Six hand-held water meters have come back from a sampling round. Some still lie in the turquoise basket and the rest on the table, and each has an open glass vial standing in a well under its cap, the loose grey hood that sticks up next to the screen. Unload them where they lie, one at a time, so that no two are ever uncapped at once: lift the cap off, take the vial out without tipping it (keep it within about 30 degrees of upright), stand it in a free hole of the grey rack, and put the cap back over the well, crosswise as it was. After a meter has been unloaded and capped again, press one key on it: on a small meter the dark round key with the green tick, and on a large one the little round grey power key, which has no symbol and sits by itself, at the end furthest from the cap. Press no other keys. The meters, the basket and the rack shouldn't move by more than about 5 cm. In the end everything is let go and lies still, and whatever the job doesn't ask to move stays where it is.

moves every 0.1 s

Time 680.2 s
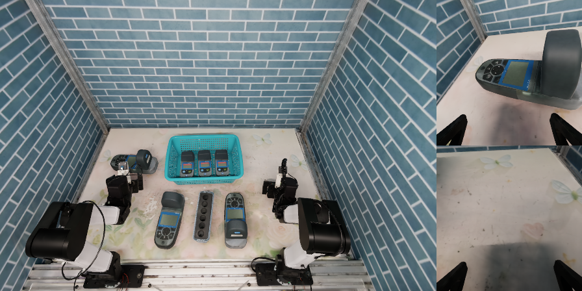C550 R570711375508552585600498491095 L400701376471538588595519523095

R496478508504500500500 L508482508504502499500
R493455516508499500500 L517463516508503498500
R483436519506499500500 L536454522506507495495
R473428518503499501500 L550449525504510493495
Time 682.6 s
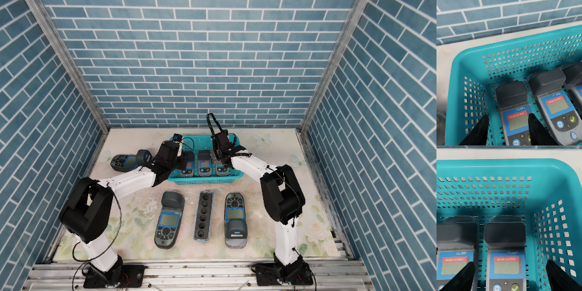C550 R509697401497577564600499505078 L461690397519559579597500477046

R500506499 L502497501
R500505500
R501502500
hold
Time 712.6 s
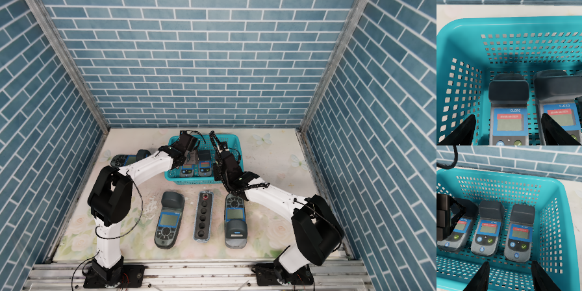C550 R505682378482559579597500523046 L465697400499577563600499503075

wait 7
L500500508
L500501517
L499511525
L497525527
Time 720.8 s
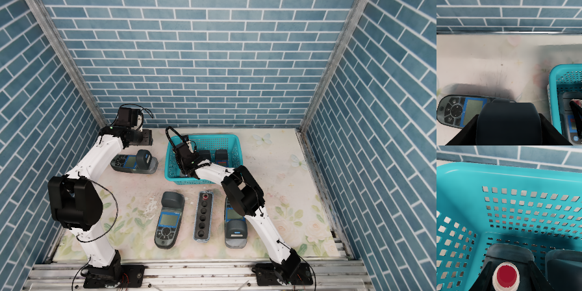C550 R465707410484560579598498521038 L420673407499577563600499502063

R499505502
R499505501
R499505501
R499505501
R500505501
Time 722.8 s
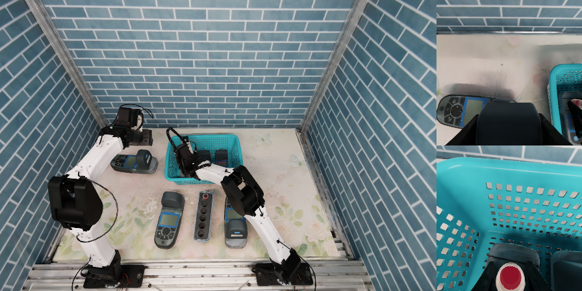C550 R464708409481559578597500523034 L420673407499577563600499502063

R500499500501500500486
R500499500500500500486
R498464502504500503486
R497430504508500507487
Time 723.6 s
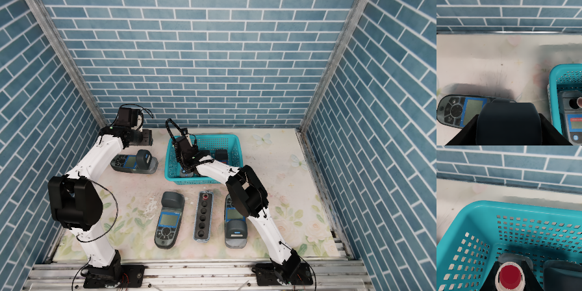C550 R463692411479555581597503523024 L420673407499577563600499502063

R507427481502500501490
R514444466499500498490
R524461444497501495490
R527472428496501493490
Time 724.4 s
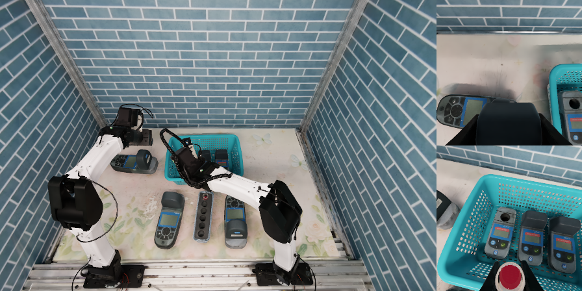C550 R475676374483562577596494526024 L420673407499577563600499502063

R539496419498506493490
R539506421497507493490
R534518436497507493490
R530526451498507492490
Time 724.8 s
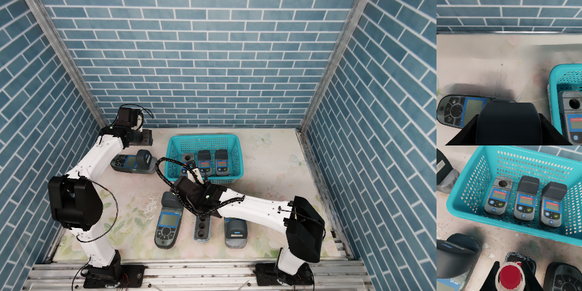C550 R483680350488566574596489526024 L420673407499577563600499502063

R523532473499507493490
R517533488500506493490
R510522497501505496490
R505514500502504498490
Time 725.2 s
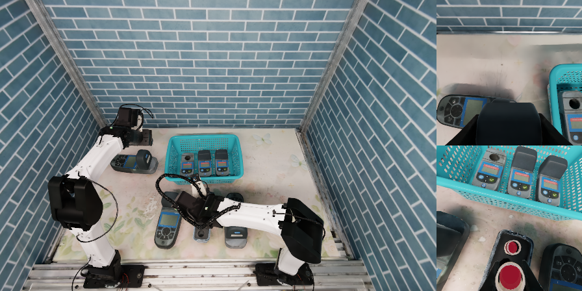C550 R487690345495570572596483524024 L420673407499577563600499502063

R503505501503503499490
R503499501503503500490
R503498500503503499490
R504498500503502499490
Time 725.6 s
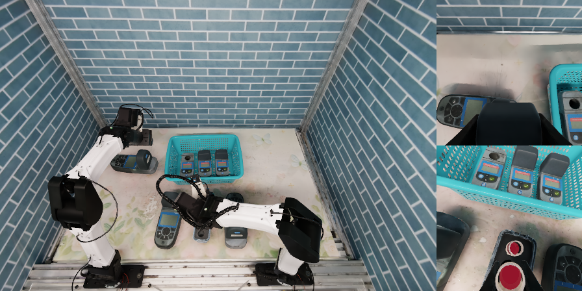C550 R487691345494569572596484523024 L420674407499577563600499502063

R505498500503502498490
R505498499503502498490
R504498499502502498490
R503499499
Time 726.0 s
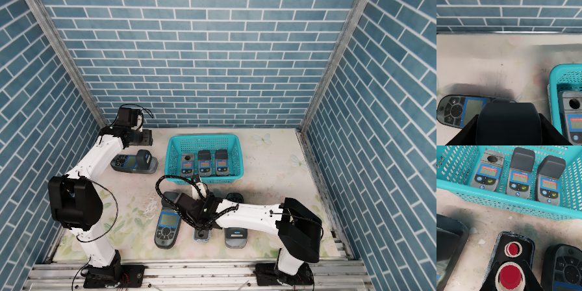C550 R487691345495567574596484521024 L420674407499577563600499502063

R503500499
R503501499
hold
hold
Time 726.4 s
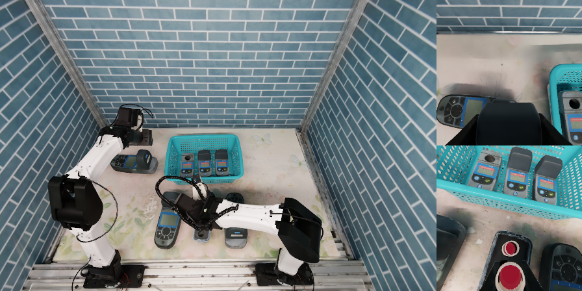C550 R488691345497567574596482520024 L420674407499577563600499502063

hold
R500504499
R501508499
R500510498
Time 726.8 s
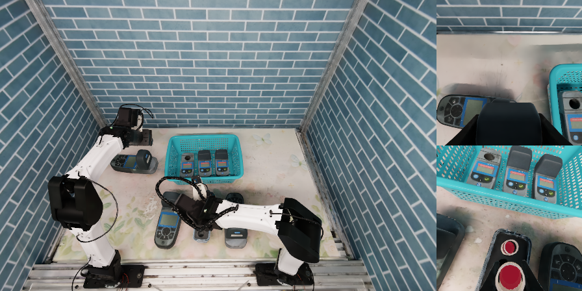C550 R488692344498568574596481520024 L420674407499577563600499502063

R499512499
R497509500
R497508500
R497508501
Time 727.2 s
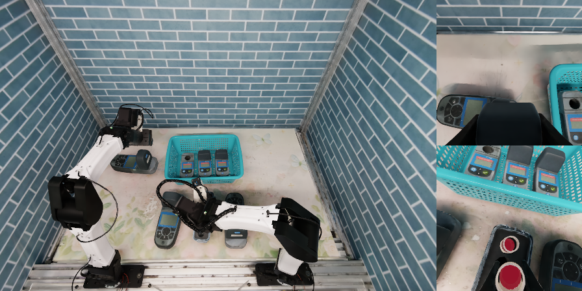C550 R489695344498568573596480521024 L420674407499577563600499502063

R496508501
R495507502
R495508502
R495509501501499503490
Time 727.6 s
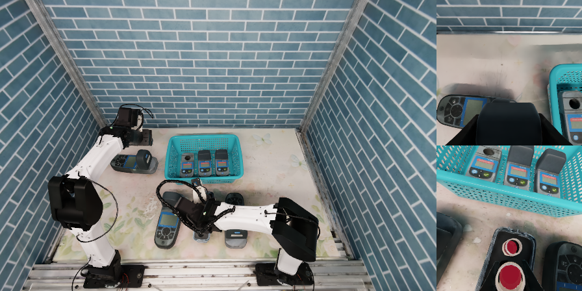C550 R488696345498566575596482519024 L420674407499577563600499502063

R496510500501499505490
R498510499502499509490
R500510498502499511490
R500506498504499515490
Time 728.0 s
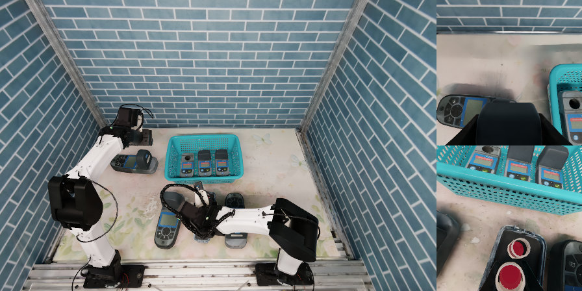C550 R489700344495564577597485519024 L420674407499577563600499502063

R497498499505498519490
R495496500504498516490
R492493501502498512490
R490492502501498508490
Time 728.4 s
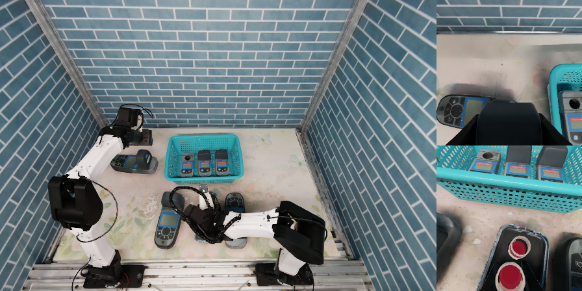C550 R490701344489560579598494518024 L420674407499577563600499502063

R491493502500498506490
R492493501500498506490
R493494501500498506490
R493494501500498505490
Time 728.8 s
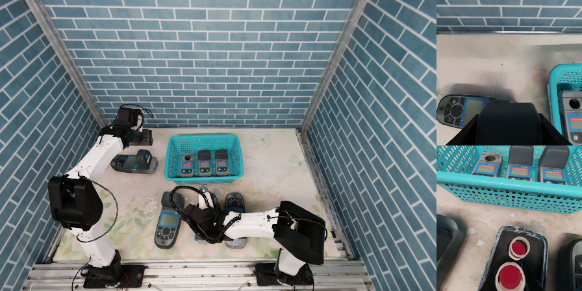C550 R489700344487559579598496519024 L420674407499577563600499502063

R495495500500498504490
R497496500
hold
hold
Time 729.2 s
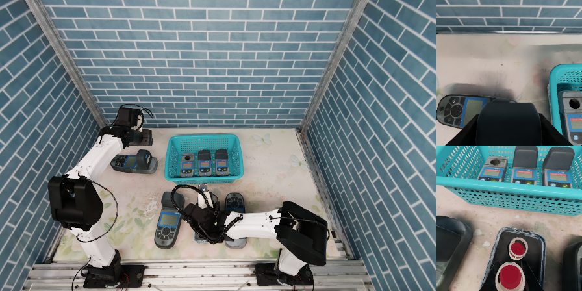C550 R487699344484559579598500520024 L420674407499577563600499502063

hold
R501502500
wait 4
R501504500 L508503500
R501507500 L515506501
R501507500500501499514 L534511502
R500505500500501499513 L551515504
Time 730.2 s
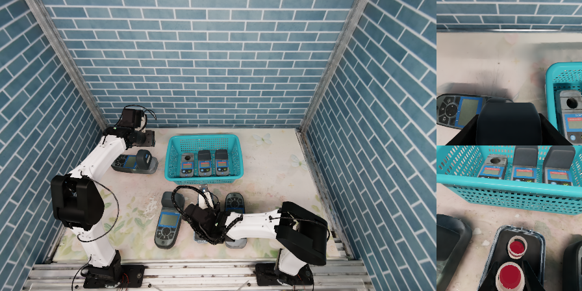C550 R488700344483559579598500521031 L425676406500578562600499502063

R498493501501501502510 L568513505
R496482501502501505500 L575509507502498499490
R495470499502501506500 L573512509504495499490
R493461497502501507500 L569515511505494499490
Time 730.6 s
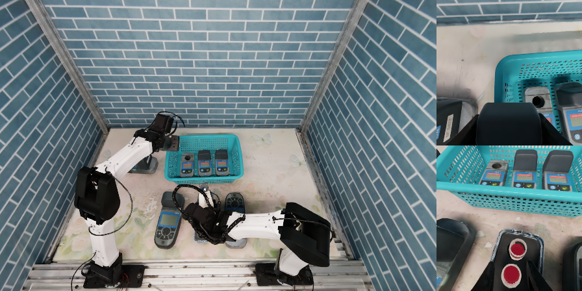C550 R487696344481557580598504520035 L450684407502580560600499498063

R497458496501501504500 L553531509504493499490
R503463492 L542543510504493499490
R519484502495499495522 L524542509504494499490
R532503513492498491522 L512538508505495499490
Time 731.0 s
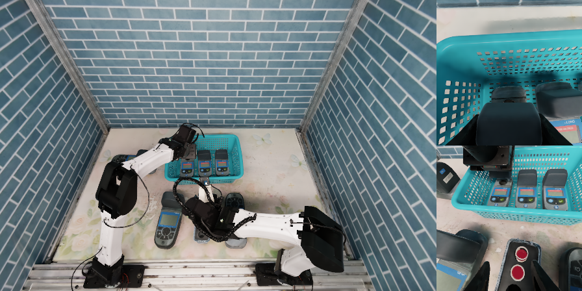C550 R488684344478556580597508521051 L465700407501580560600499500063

R533506526490496490528 L503527507505496500490
R529504532490495491516 L502516507505497499490
R518509523489492491512 L502507508505498499490
R509513514489491492500 L502505506504498500490
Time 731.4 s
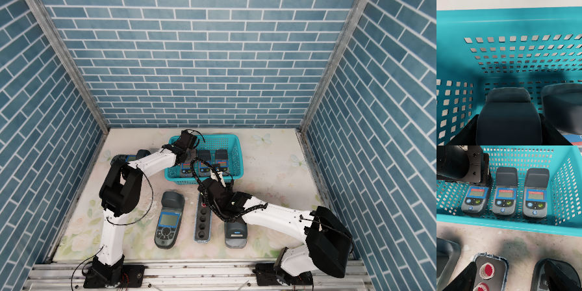C550 R499686354483564575598503520075 L465706408500579561600498502063

R503513506491492493500 L501504504503498500490
R503514502492493493500 L500503502
R501511500494495495500 L499502501
R499506500496497497500
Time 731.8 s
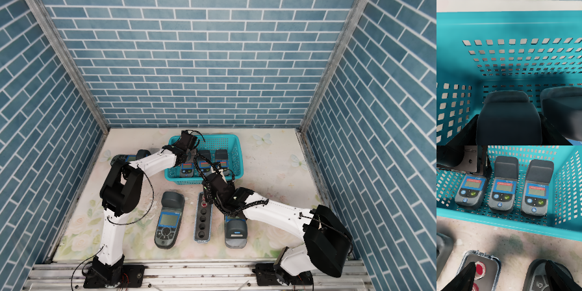C550 R500689355482569570597500525076 L465707409501578563600498502063

R498504500497498498500
R498503500498499498500
R498503500 L499502500
R499503501
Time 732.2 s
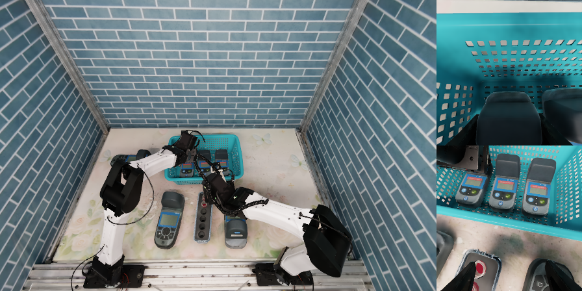C550 R500689355482570569597500526076 L464707409499578563600498504063

R499502501
hold
hold
hold
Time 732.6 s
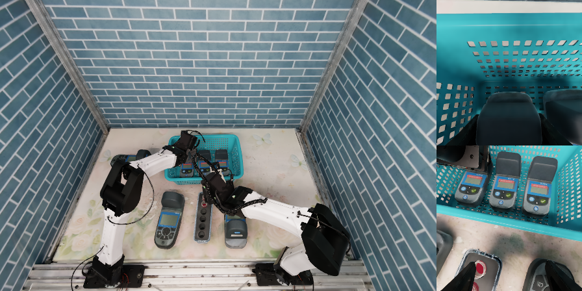C550 R500690355482571568597499526076 L464707409499577563600499504063

hold
hold
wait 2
L500501499500501500514
L500501499500501500513
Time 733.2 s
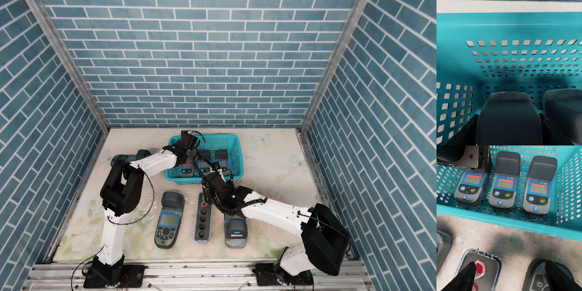C550 R500690355483571568597499526076 L464708409498577563600499504070

L502471499504501498510
L505439501508500495500
L505421496509500494500
L505406492510500494500
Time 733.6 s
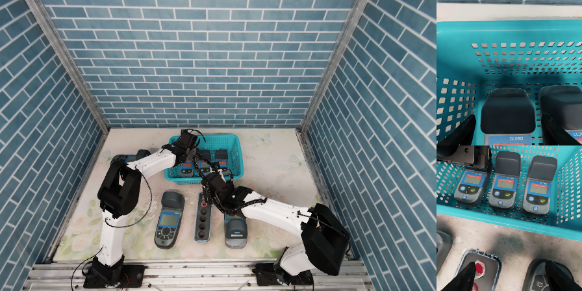C550 R500690355483571568597499526076 L465700408500576565600498503075

L505428487503500495494
L504462481495500498494
L505504468481500500486
L506530456470501501486
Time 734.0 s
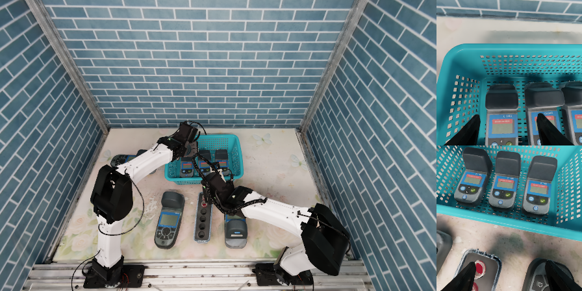C550 R500690355483571568597499526076 L468690403502579561600495503062

L507532454469501500486
L506530454470501499486
L500528461477500500486
L498526471484500500486
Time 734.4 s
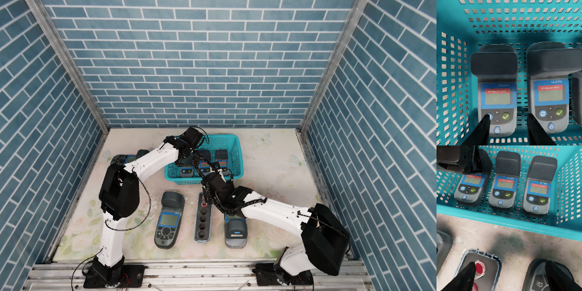C550 R500690355483571568597499526076 L470700392502592540600497503040

L497520482490500500486
L497518487493500500486
L499510492495500499486
L500504495497500499486
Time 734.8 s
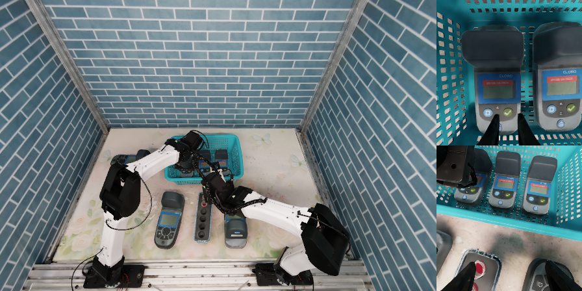C550 R500690355483571568597499526076 L469705389501594535600497503019

L500501497498500499487
L500501497498500499490
L499501497498500499492
L499501496498500499495
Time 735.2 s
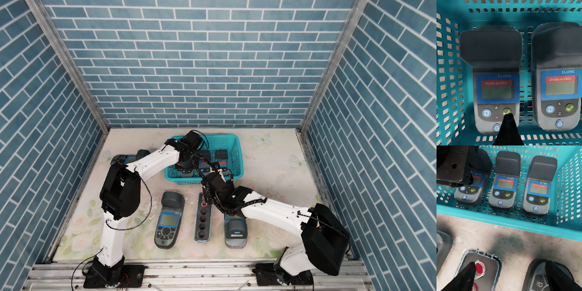C550 R500690355483571568597499526076 L469705389502594534600497503000

L499501497
L498500497
L498499498
L498499498
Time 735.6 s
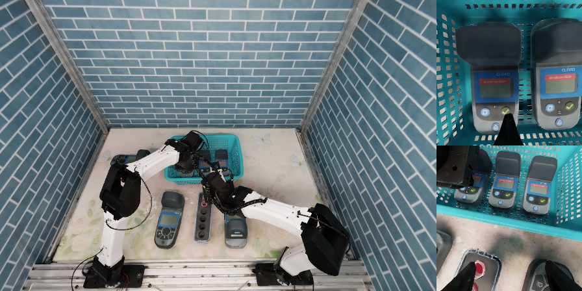C550 R500690355483571568597499526076 L469705388503594533600496503000

L498499498
L499499499
L499498499
L500498500
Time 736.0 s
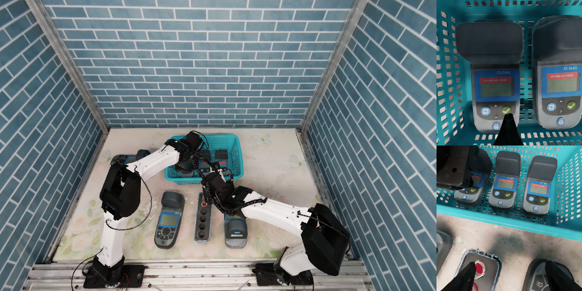C550 R500690355483571568597499526076 L469706388502595533600496503000

L500498500
L500497501
L500497501
L499502502500499501500
L498506503499499501500
L498509503
L498511504498499501500
L499513504
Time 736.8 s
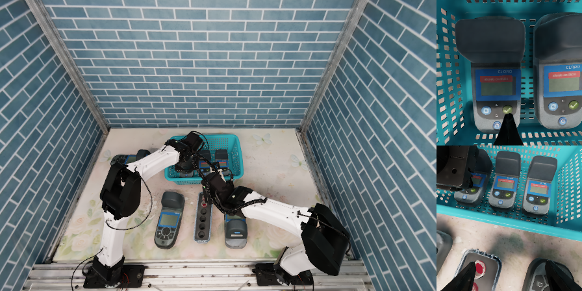C550 R500690355483571568597499526076 L469707388502595531600497503000

L499514504497499502500
L500512503
L501509503
L502505503
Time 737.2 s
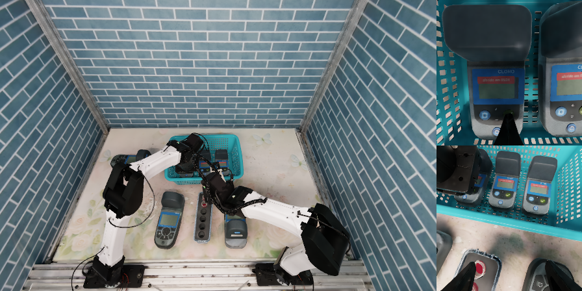C550 R500690355483571568597499526076 L469709387500596529600498504000

L502505503
L501505503
L501504503
L501504503
L501504503
L501504503
L501504503
L501503503
L501503503
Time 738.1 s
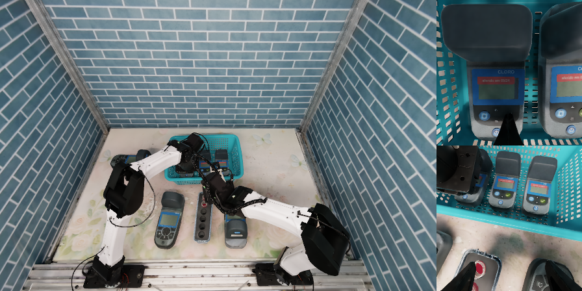C550 R500690355483571568597499526076 L469710388500596529600499504000

L501503502
L500503501
L500503501
L500503501
L500503500
L500503501
L500503501
L500503500
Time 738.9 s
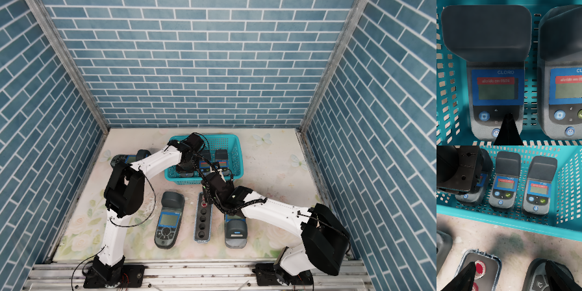C550 R500690355483571568597499526076 L469710388500596530600498504000

L500503500
L500503499
L500503499
L500503499
L499503498
L502483505502501499500
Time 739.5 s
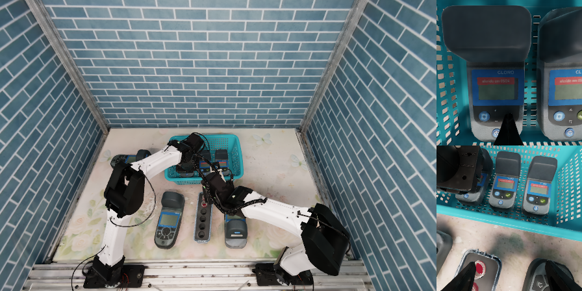C550 R500690355483571568597499526076 L469710388500595530600498505000

L504463512505501497500
L498442507508501496508
L489422498510502497508
R497496506 L472420488515504499521
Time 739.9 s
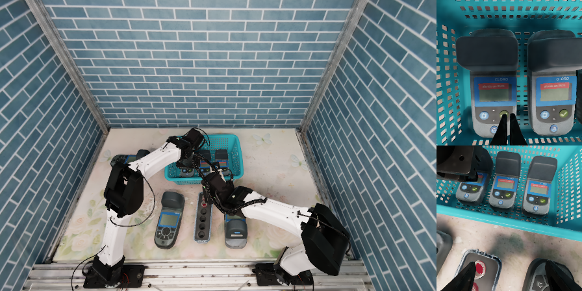C550 R500690356483571568597499526076 L470702391503594535600496504009

R495492513500501500500 L461417485521506500516
R490490530500503500500 L453418485526507501525
R488492542500504500500 L454420492530508501517
R485505555499506499500 L461434498529508501516
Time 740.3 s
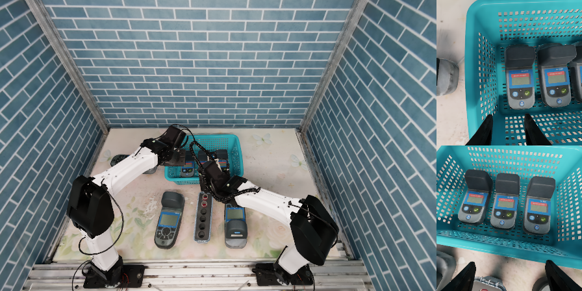C550 R496685367485569571598501521076 L456684386505585552600496498038

R483516561498506498500 L467445501527508501507
R480523563498506498500 L476460503522507500505
R479525563499506499500 L482470504518506500500
R482518553500505501500 L489475503514506500500
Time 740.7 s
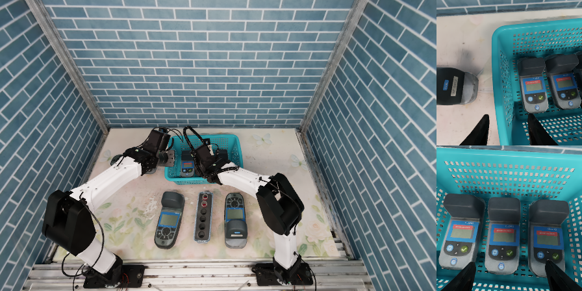C550 R490693389492571570599499513076 L448679386506576564600499493045

R485512544500504501500 L494477502512505499500
R490507530 L498475501510504498500
R493505521499502500500 L499474500509503498500
R497507509 L500472499508503497500
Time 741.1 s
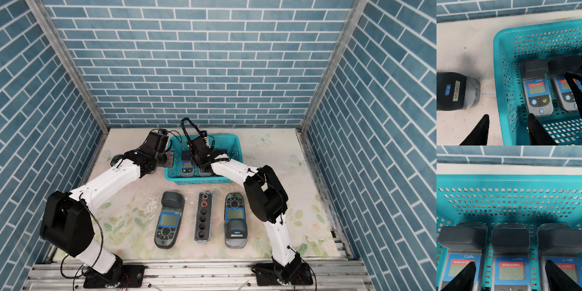C550 R486694401493569572600501509076 L447680387506574567600500490045

R499509504497501498500 L499473498507502497500
R501510499497501498500 L499474497507502497500
R502509498497500498500 L498475497506502497500
R503508497497500498500 L499477497506502498500
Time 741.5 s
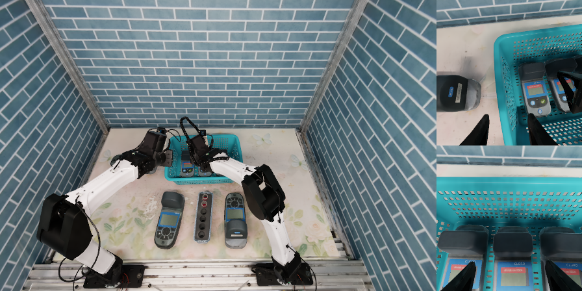C550 R485695403493569572600501509076 L447676386508572569599499489045

R503507497497500498500 L499484498504501499500
R503507497497500498500 L501493499
R502507496497500498500
R502507497497500498500
